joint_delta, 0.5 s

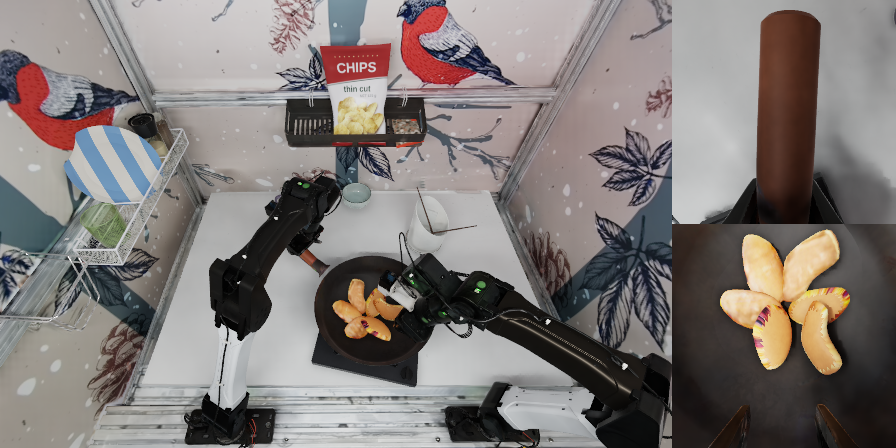R joints 47 69 63 -60 -3 -4, 185 -102 175, 23 33 -92, 78 -62 -3, 44. L joints -28 122 126 -91 -21 -80, 391 162 182, 20 29 -94, 80 -60 -2, 31. Camera -119 51 884, 64 0 -77, -1 -100 -1

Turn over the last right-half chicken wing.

R502510484526524518501 L500500500500500500493
